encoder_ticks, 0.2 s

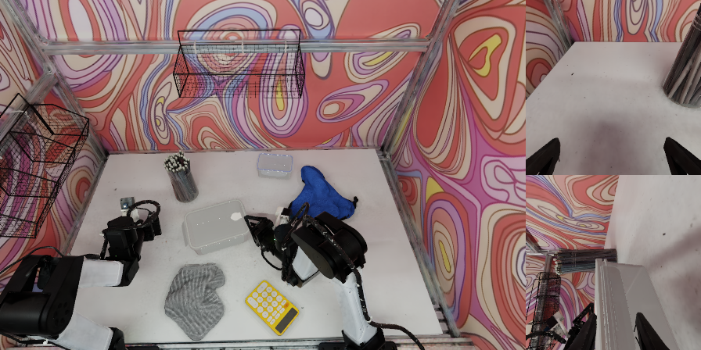R joints 35 122 34 77 -7 83, 374 -25 63, 73 65 -19, -8 -19 -98, 32. L joints -4 90 22 45 -15 0, 384 325 90, 89 21 -40, 19 -98 -9, 91. Camera -120 -67 905, 63 0 -77, -2 -100 -1
2442,3438,2439,2927,1965,2995,32,2001,3074,2295,2560,1872,2050,91

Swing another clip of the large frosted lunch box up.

2442,3438,2438,2928,1966,2997,26,2001,3074,2295,2560,1872,2050,91
